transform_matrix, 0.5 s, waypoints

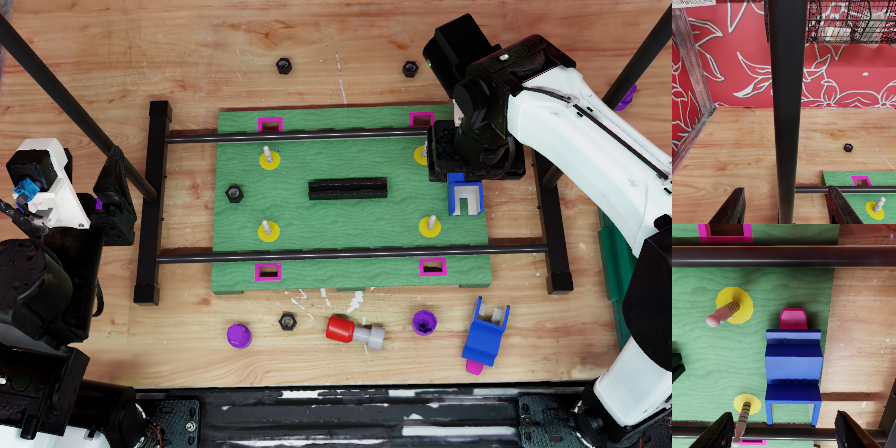R 312 -146 100, 3 1 -100, 1 -100 -1, 66. L 274 286 242, 99 0 -15, 0 -100 1, 49. Camera -7 3 846, 32 3 -95, -1 -100 -3
right matrix: 1.000 0.010 0.029 0.312 0.009 -1.000 0.009 -0.146 0.029 -0.008 -1.000 0.100; gripper: 0.066
left matrix: 0.154 0.002 0.988 0.274 0.007 -1.000 0.001 0.286 0.988 0.006 -0.154 0.242; gripper: 0.049

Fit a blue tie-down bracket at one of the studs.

right matrix: 1.000 0.009 -0.019 0.303 0.009 -1.000 -0.008 -0.150 -0.019 0.007 -1.000 0.099
left matrix: 0.156 0.002 0.988 0.275 0.006 -1.000 0.001 0.285 0.988 0.006 -0.156 0.242; gripper: 0.050
